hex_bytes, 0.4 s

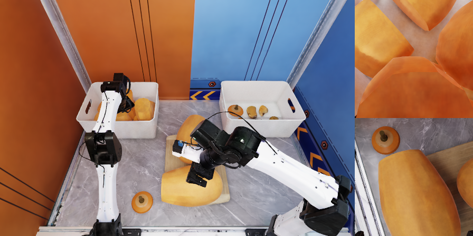R 50 620 304, -43 89 14, 31 0 95, 93. L -301 723 659, -28 91 31, 75 1 66, 93. Camera 873, 0 76 65, 100 1 0

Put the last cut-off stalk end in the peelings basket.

84F7DC88C8067B57B969989981064173F8C1839001
